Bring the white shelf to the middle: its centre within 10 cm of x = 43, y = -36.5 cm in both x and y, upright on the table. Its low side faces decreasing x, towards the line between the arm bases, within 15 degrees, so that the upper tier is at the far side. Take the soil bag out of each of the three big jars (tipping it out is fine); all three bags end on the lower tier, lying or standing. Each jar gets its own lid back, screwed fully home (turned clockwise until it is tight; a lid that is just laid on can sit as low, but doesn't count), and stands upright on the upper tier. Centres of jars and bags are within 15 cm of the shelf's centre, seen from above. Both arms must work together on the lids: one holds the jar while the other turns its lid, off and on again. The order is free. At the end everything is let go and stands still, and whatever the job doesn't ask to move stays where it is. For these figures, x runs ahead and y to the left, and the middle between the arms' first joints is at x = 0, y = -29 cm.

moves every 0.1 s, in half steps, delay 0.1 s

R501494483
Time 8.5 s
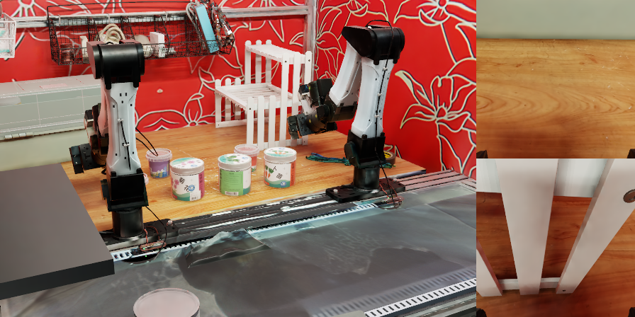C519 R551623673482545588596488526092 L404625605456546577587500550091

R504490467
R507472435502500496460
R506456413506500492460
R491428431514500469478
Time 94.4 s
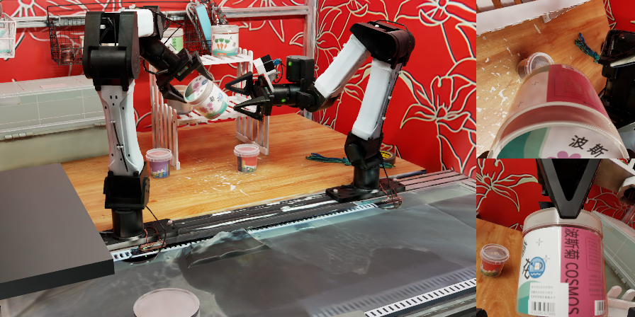C519 R493585611404498473476462589090 L474579607561568541575434496083

R415496495496506505500
R426494500497508503500
R448500503496508500500
R462504507494508499500 L500498504
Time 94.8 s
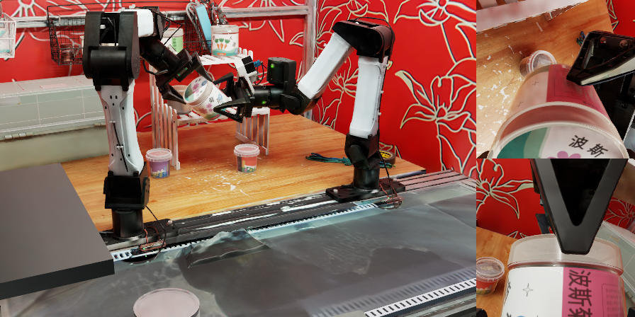C519 R480583608404495471475461589090 L473580607561568541576435497083

R479510513495508498500 L500498504
R487512514495506498500 L500498504
R493510512495506498500 L501498503
R493510510495504498500
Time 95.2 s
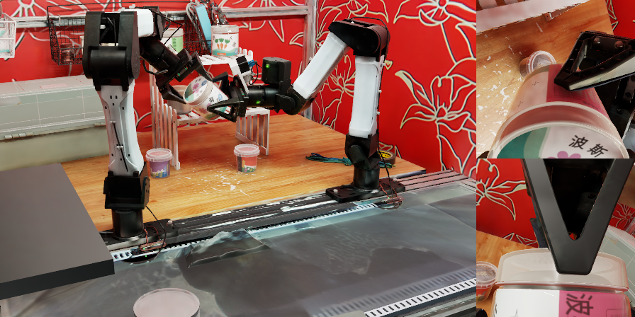C519 R477583608404494473477460589090 L473580607561568541576435497083

R493510510495504496500
R494512508493504495500
R494510508495502496500
R496510505495502496500
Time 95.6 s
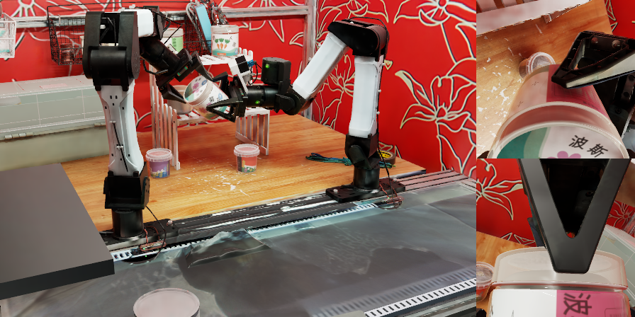C519 R477583608404494474478461589090 L473580607561568541576435496083

R498508504
hold
hold
hold
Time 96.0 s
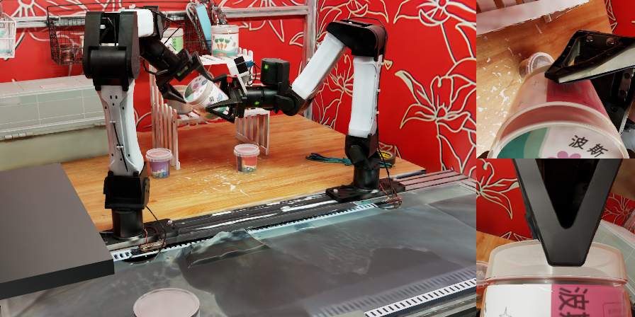C519 R476584609403495475478463590090 L473580607561568541576435496083

R500502500500500500479
R500502500500500500479
R500502500500500500489
R500502500500500500489
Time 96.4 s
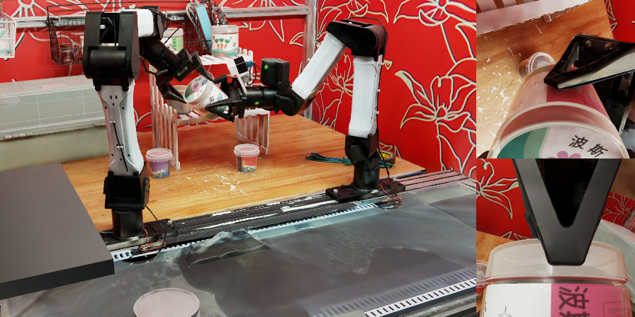C519 R476584609403495475478463590082 L473580607561568541576435496083

R500502500500500500489
L500500500493494495490
L500500500486488492490
L500500500465462476490
L500500500445438461490
L500500500426416445490
L499500502414400438490
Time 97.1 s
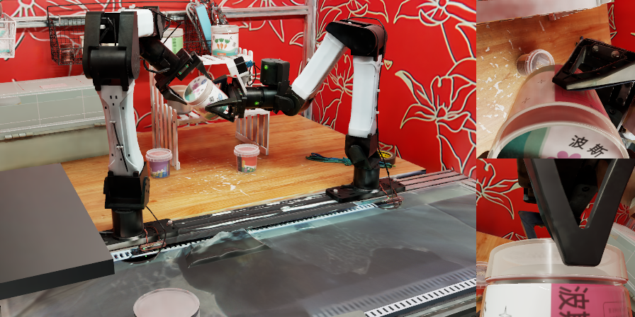C519 R476584609404495474477464591082 L473580607560568541569429516083

L499500502407392433490
L499500502405390432490
L499500502411394434490
L500500500416400439490
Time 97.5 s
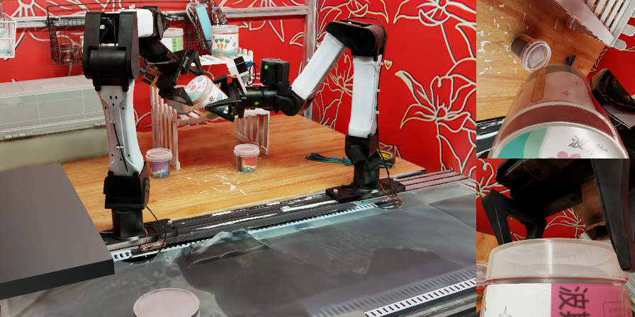C519 R476584609403495475479463590082 L473580607560568542525434571083

L500500500435424454490
L500500500454444466490
R502502496 L500498500472466479490
R502502496 L499498497483480488490
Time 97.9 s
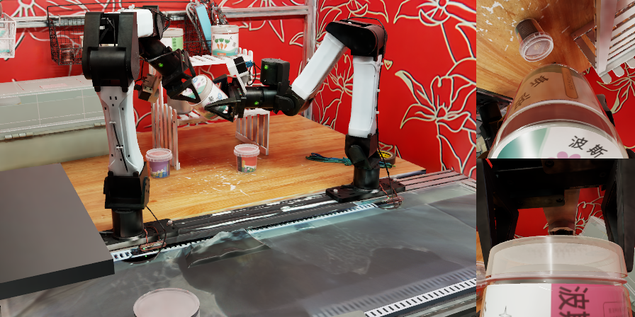C519 R476584609403495476479463591082 L472580607559568543485457589083

R502502495 L491488491490488493490
R502502496 L482480486493492495490
R502502496 L481476483495494496490
L484474482495496498490
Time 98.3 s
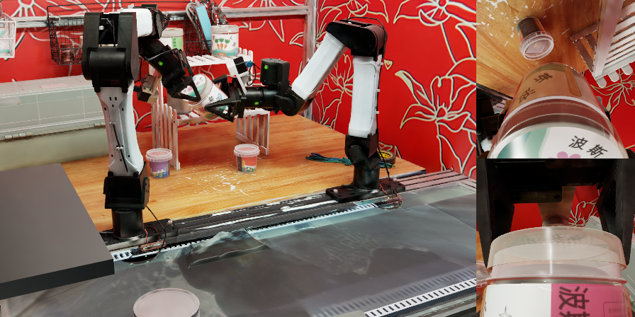C519 R476584609403495476479463591082 L471579606559568544479461589083

L490482487495498498490
R501496498 L494496489492500499490
R500494500 L495508487489500500490
R500494500 L497508488489500500490
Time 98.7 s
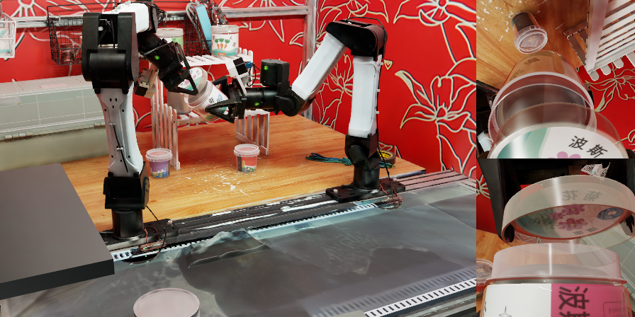C519 R476585609403496475478464591082 L470575605559566546477459588083

R500494500 L496508489489500500490
R500494500 L498506490489498500490
R500494500 L499506493492498499490
R500494500 L500508496494500499490
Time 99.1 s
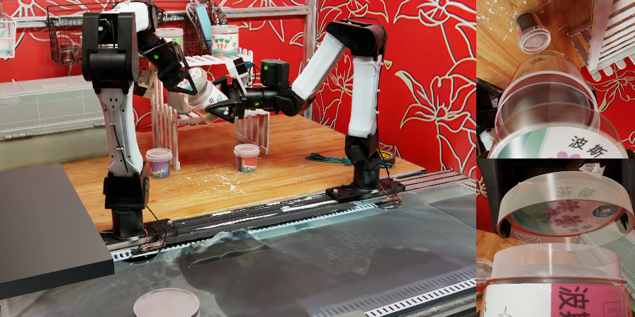C519 R476585609403496475478464591082 L470575604559567545477461589083

R500494500 L499508497
R500494500 L500508500
R500494500 L499506502
R500496500 L501504503
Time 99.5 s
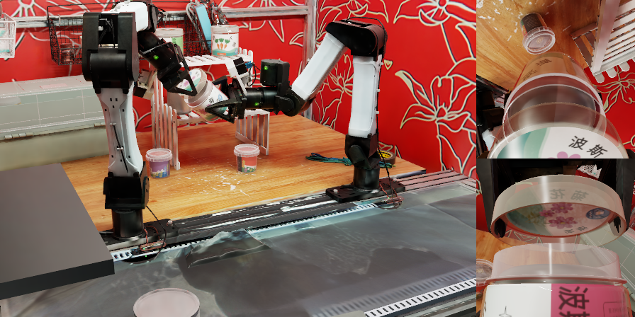C519 R476585609403496475478464591082 L470576604559568543477463590083

hold
hold
hold
hold
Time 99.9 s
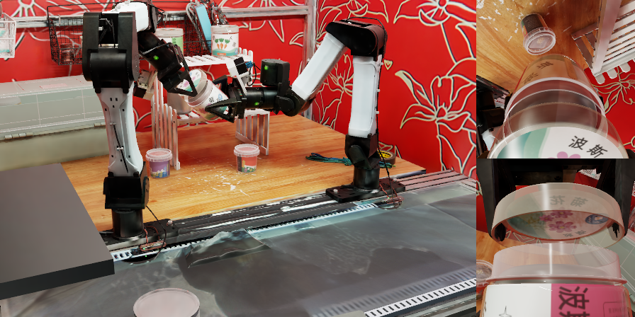C519 R476585609403495475479463590082 L470576604559568543477463590083

hold
R500498504496502498490 L493496497
R501498507491502496490 L485490494
R507496534464514488490 L481488489497500501490
R514494558437524479490 L482484486
R526492586407538474490 L490488487
R535490605388550472490 L496496489
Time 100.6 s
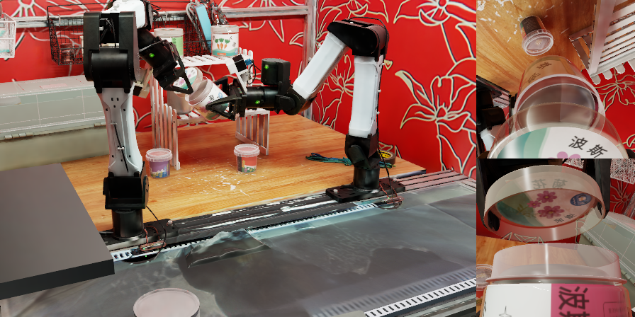C519 R477584612402497480481479596082 L467574603559568543476463590083

R543496611373556475490 L500498491
R550506610366560478490 L501498494
R560512607361562487490 L500496496
R567512606361566493490 L499496497
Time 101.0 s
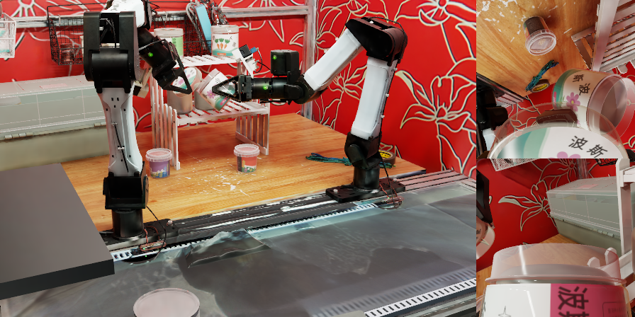C519 R484582627400504507508534594081 L467574602559569542477464590083

R576510599365570504490
R582508591369574510490
R575506579378568509490
R564504568386562506490
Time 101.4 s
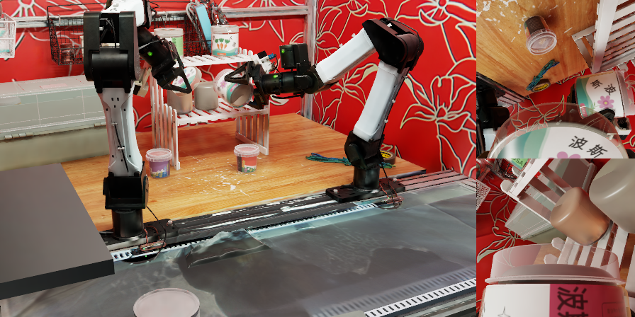C519 R495584641407517533532582548081 L467574602559569542477464591083

R542502553403544497490
R525504537413528488490
R514508524428516484490
R508522517438510481490
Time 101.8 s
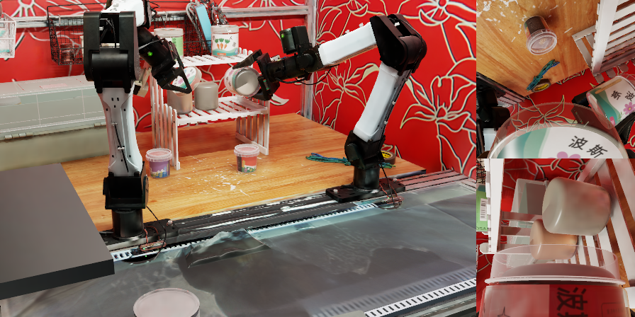C519 R500581651415534541538593502082 L467574602559569542477464591083

R507530505443504481490
R508526501446502483490
R507512503452502485490
R505506502457500488490
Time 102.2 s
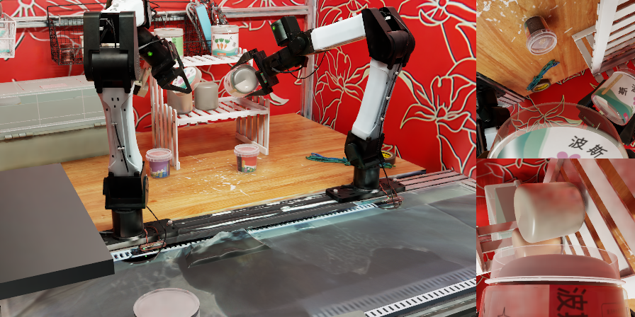C519 R500584653420550533545587477082 L466574602559569542477464591083

R507504499465500489490
R509506495473500492490
R510508491481500494490
R510508493486500496490
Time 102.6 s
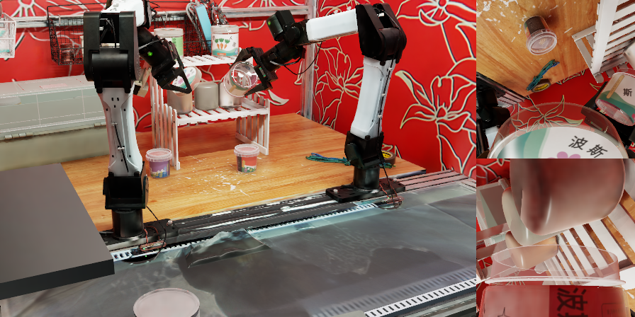C519 R500583654422557526548581467082 L466574602559569542477464591083

R511502485508500501490
R513494475527500508490
R499490462558486512490
R477474457586470518490
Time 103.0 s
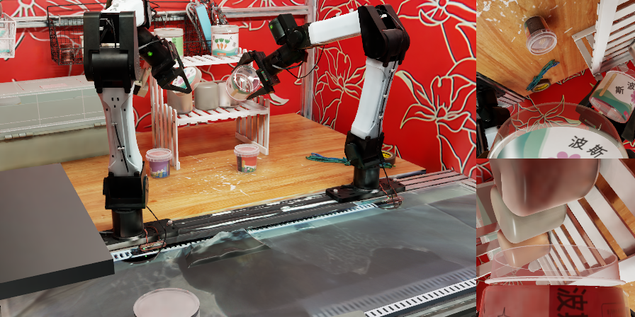C519 R501586651421556527548582469082 L466574602559569542477464591083

R443464462607448519490
R422466468618436515490
R416466463627432514490
R415472449631428516490
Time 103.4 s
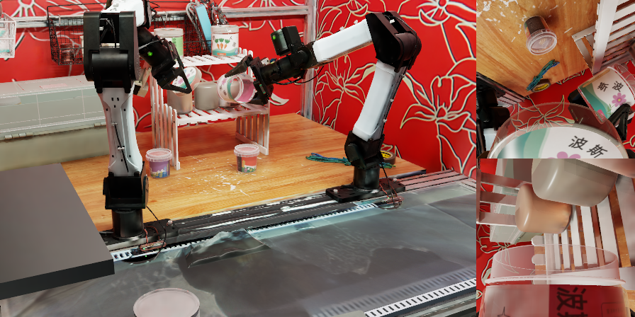C519 R494585643411538526543588520082 L466574602559569542477464591083

R427482433632430519490
R434480423634432522490
R447478413638436530490
R456478406640440535490
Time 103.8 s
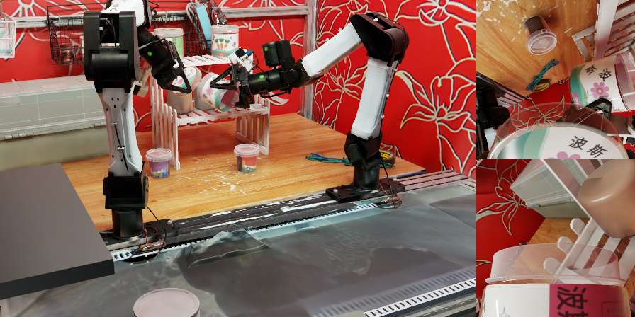C519 R482586633403520509520560577082 L466574602559569542477464591083

R470482399639446542490 L502500501
R479484394638450548490
R491484406621458547490 L507508505
R497484422603466543490 L513514510
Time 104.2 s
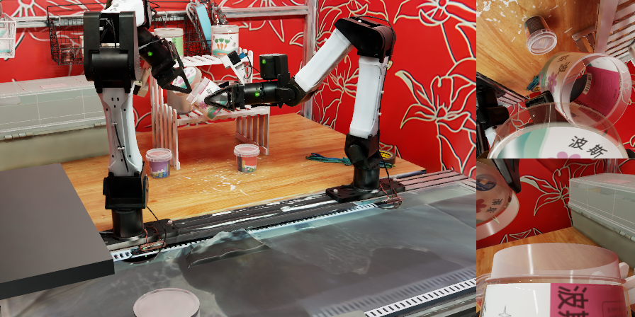C519 R476586617401504487487503599082 L466574602559569542477464591083

R503484453570480531490 L519522513
R503490473541488520490 L520530513
R503498488522494510490 L514530508
R501508494510498502490 L506524507
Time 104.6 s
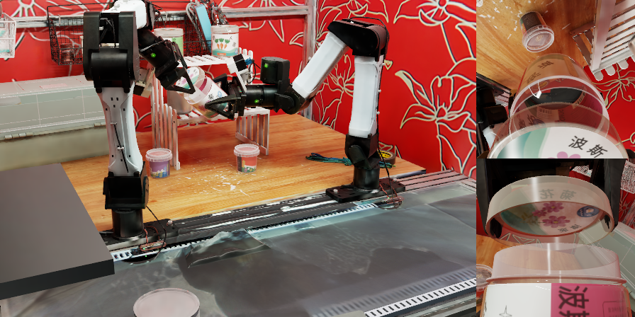C519 R476583610403495476479466592082 L469574604560568543478463590083

R500514496 L501518503
R499516497 L500518500
R499516497 L501518498
R500512500 L501520498
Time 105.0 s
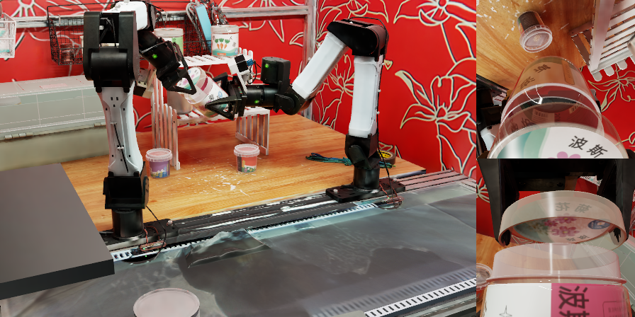C519 R476583609403494475479462590082 L469575605560567543477463590083

R500508500 L501516498
R500506500 L499508497
R500504500
R500504500
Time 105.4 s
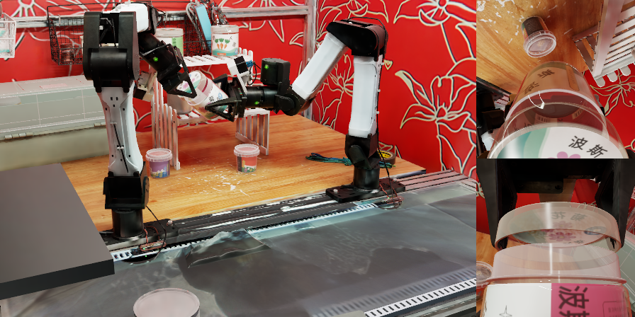C519 R476584609403495475479462590082 L469577604559569542477464590083

hold
hold
L504500500501502498490
L507500499
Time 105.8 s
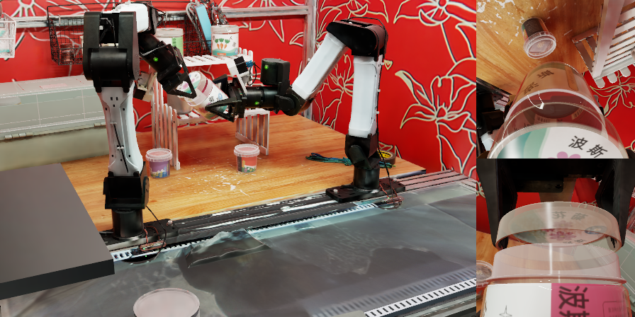C519 R476584609403495475479463590082 L469577604559569542477464590083

L513504501502504496490
L515506505501504494490
L518510508
L521512512
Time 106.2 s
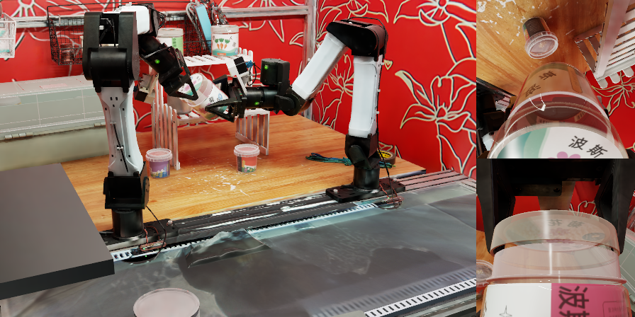C519 R476584609403495475479463590082 L470579605559569542478464591083

L519512511
L515512511
R499496502 L511506509
L506502507
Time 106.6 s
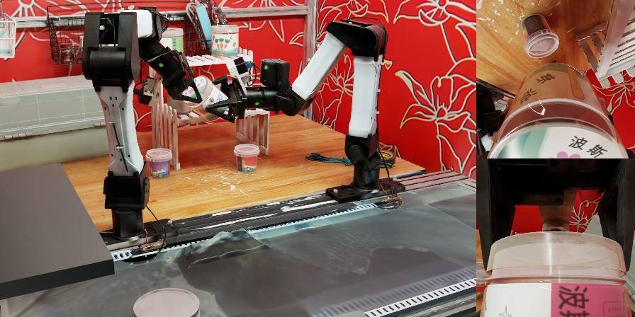C519 R476585609403496475478463590082 L473581606560568542478464591083

L505500504
L505498504
L505498504
L503498503
L503498503
L503498503
L503498503
L503498503
L503498503
L504498502
hold
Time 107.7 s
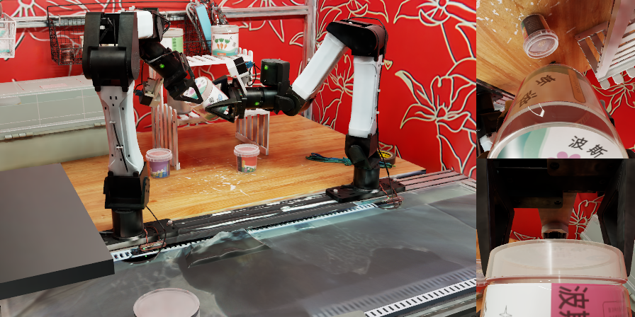C519 R476585609403496475478463591082 L473581606560568542477464591083

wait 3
L502498501510512507490
L502498501520522513490
L502498501544548530490
L502498501562570543490
L503498499577588554490
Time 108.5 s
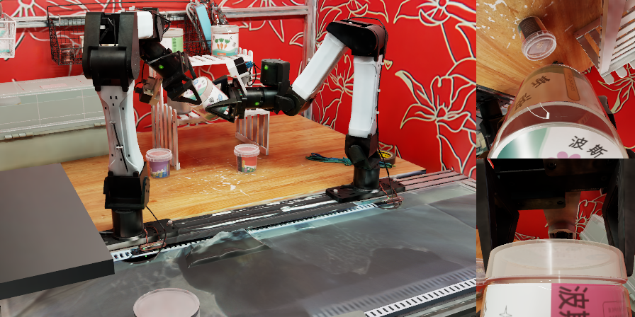C519 R476585609403496475479463590082 L473581607560568542491454588083

L503498499584598561490
R499496497 L503496497588602563490
R499496497 L502496496589604566490
R499496497 L502496495583596560490
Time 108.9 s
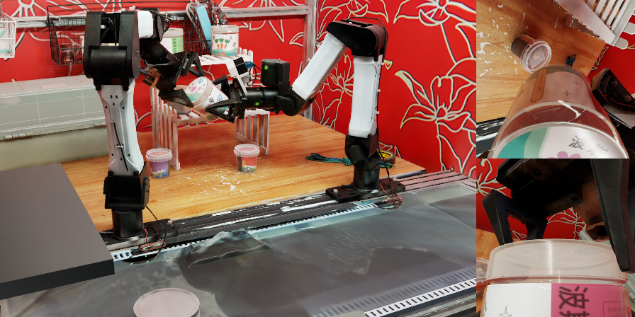C519 R476585610403496476479463591082 L473581608561568541539429559083

L502498495576588555490
L501500494562574547490
L501502494554562541490
L501502494540548533490
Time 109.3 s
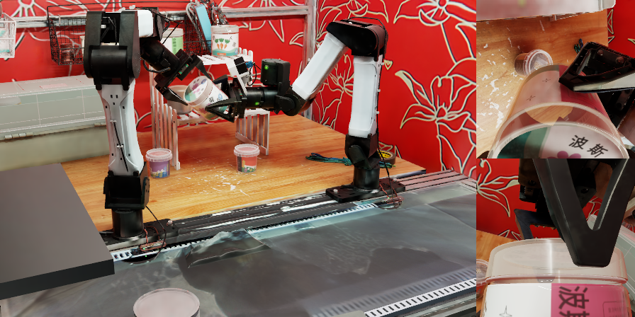C519 R476584610403495476480463591082 L473580608561568541570429512083

L501502494532538527490
L501502494522528520490
L501504494515520515490
L501504494510514513490
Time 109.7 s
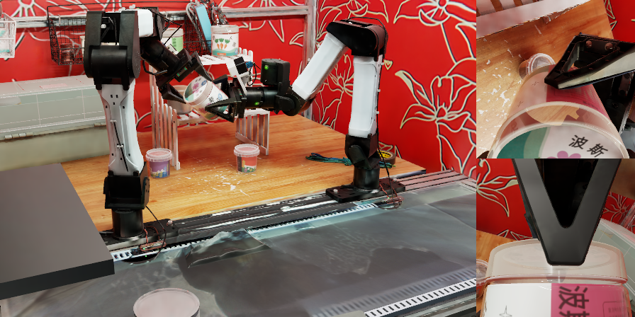C519 R476584610403495477480462590082 L473580608561568541576435494083

L501504492510514513490
L501504492510514513490
L501504492510514513490
L501504494510514513490
L501504494510514513490
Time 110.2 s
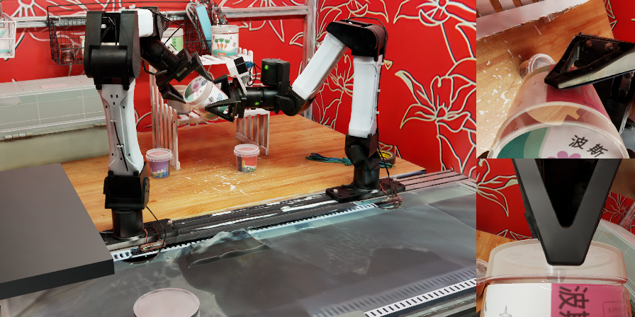C519 R476584610403495477480461590082 L473580608561568541576435493083

R500502496 L501504494508512512490
R500504496495496498490 L501506492507512510490
R500504496495496496490 L501508494507510510490
R500506496493496495490 L501508494505510509490
